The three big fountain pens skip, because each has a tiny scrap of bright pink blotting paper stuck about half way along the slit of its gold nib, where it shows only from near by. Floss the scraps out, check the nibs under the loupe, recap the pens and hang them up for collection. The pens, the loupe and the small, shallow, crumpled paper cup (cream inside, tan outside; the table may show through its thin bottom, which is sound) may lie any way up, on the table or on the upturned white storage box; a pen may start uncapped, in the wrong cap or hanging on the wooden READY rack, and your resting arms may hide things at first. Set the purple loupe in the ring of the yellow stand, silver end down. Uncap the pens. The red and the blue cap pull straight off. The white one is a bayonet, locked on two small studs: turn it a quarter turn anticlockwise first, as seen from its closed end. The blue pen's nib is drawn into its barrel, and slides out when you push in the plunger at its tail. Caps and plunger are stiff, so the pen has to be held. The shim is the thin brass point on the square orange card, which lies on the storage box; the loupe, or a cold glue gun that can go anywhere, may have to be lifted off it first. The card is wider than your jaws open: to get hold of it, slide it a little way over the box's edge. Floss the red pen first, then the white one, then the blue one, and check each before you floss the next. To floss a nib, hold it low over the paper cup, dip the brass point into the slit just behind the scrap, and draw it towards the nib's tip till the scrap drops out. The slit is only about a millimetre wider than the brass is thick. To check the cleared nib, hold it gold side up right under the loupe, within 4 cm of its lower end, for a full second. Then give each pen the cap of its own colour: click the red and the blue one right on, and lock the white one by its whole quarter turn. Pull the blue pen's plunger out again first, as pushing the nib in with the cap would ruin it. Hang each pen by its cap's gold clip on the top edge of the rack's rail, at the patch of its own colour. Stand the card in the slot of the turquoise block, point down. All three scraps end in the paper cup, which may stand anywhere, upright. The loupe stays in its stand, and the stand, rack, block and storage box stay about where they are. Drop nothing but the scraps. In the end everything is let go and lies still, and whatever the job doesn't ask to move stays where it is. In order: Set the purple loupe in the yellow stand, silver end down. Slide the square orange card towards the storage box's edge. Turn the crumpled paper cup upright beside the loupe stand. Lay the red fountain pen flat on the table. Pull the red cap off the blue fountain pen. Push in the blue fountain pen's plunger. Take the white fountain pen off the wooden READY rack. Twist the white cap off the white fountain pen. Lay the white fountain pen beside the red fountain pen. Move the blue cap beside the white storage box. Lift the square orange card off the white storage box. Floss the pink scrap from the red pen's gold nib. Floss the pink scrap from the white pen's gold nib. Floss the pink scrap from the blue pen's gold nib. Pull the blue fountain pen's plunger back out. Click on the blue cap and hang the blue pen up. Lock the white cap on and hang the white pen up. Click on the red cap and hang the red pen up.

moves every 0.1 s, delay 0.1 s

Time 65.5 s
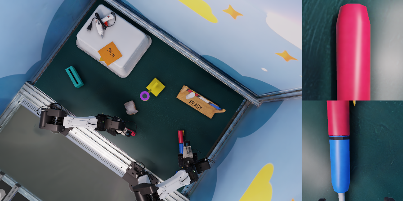C586 R553849199503597525600496506056 L457866236535592485457501409037

R485512495498500508500 L498501500
R486511496498500507500
R490507497499500505500
R493503498499500503500
R496500499
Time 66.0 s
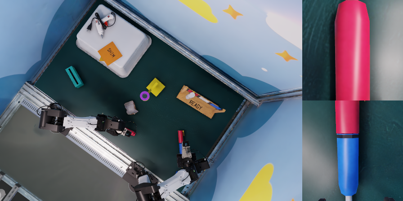C586 R551852199498597524600500507056 L457866236535593485457502410048

hold
hold
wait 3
R500503501 L499495501
R499507502 L498490501
R497515505500499500500 L497478501
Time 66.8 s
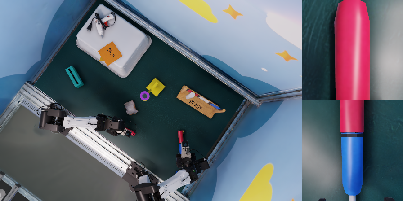C586 R550853198496597524600502507056 L457866236535593485457502410048

R497522507 L497466502
R499527510 L494453509499496498500
R502530512 L494444516499493494500
R506526511 L485441530499486491500
R508521510501500496500 L477443543499480490500
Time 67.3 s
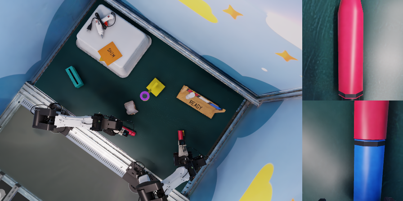C586 R546862200493597523600505508056 L453856238534593486459501409048

R508513508501501496500 L469448552499475491500
R507508507501501497500 L464453554499473492500
R506504505 L463455554499473492500
R505503503 L462456554499473492500
R503503503 L461456553499473492500
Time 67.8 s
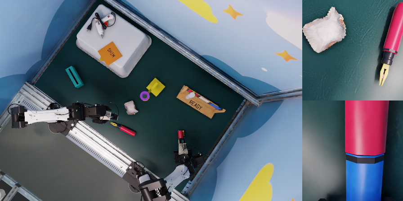C586 R547866201495597524600503508056 L442836258550587499490505401048

R503503503 L461456552498473491500
R503503502 L462455550498474491500
R503503502 L465451548498476490500
R502503502 L475455536499482490500
R501503501 L481462526500487491500
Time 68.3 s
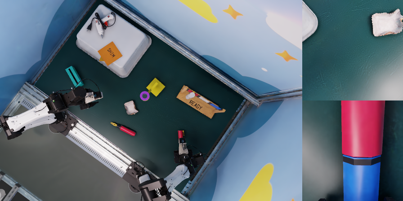C586 R548866202496597524600502508056 L426821281554582519529503404048

R500502500500500500460 L491475511500495493500
R500502499499500500460 L497482503500499495500
R496502498499500501463 L501484499501501495500
R494502497499499502475 L502483499502501494500
R494502497499499502475 L503483501503501494500
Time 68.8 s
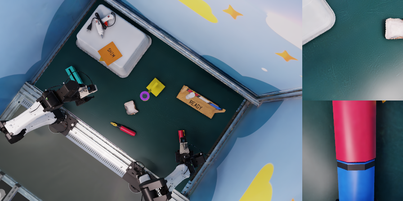C586 R550866203499597525600499507026 L422818285553582521537500407048

R494502497499499502475 L504482501503501494500
R494502497 L503484502503501495500
R494502497 L502489502502500496500
R494502497 L501496501
R494502497
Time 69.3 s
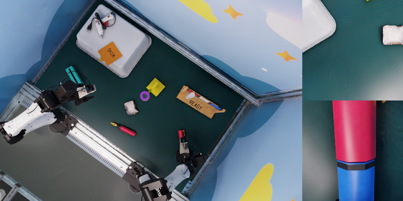C586 R550866203499597525600499507026 L423813285557579523536500407048

R494502497
R494502497
R494502497
R494502497
R494502497
R494502497
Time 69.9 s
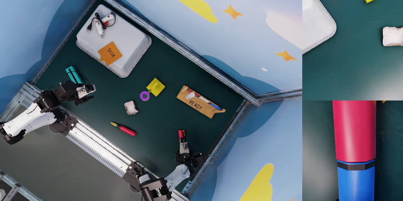C586 R550866203499597525600499507026 L423813285558578523536501407048

R494502497
R494502497 L499502500
R494502497 L499502500
R494495497 L508503494495499499510
R494488497 L517504487491498497510
R489475501500497503490 L535506474481495493506
R484461505503494503490 L549507464473493490500
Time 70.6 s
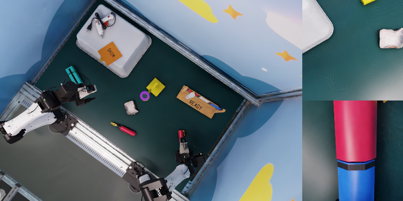C586 R549866203497597525600501508026 L426813283559578520537496407057

R477457516509488501490 L553507462469491490500
R471456525515483499490 L552505465468489491500
R455461537521475501490 L555503463465489493500
R442466544526469504490 L561502459462489494500
R432469547529465506490 L566499456460490496500
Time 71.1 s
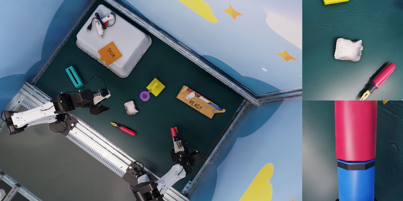C586 R538856210489594533597503526026 L445818268564576497542462418058

R430468548531465508490 L569494455459490497500
R437467546530468507490 L560489462464491497500
R443467543529471507490 L549489468469492499500
R443466544530471508490 L532489478478495499500
R440465546532470510490 L522489485485496499500
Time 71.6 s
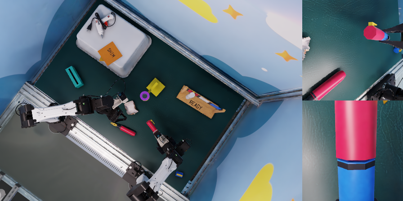C586 R513850226461580546577501564026 L467820253565570472550432446058

R449467540529474509490 L513491491491498499500
R460471533524480509490 L509493494495499499500
R480476522518489506490 L507495496497500499500
R492478515514494503490 L505497497
R499480511512497501490 L505498497
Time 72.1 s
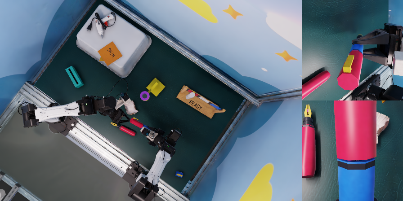C586 R495845237440564548557493582026 L470818251567567468551427454058

R500481509510498501490 L505498497
R501482508509499500490 L504498498
R501483508508499500490 L503499499
R501485507507499500490
R501487505506499499490
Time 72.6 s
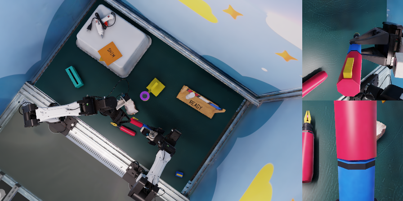C586 R495843239438560550556489582026 L471818250567566467550426454058

R501491502504500499490
R501495500
hold
hold
R500502500
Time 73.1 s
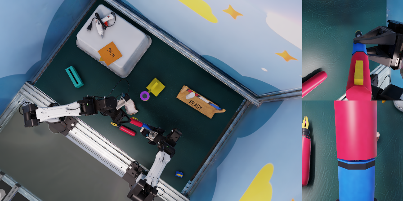C586 R495840240438559553555485582026 L471818250567566467550426454058

R500502500
hold
R501502499
R500502499
R500502499
R500502499
R500502499
R500502499 L501500499
L502500497499500498500
L505502494498500496500
L508505492497500494500
L511513489497500496500
L514518488497500497500
L517519489
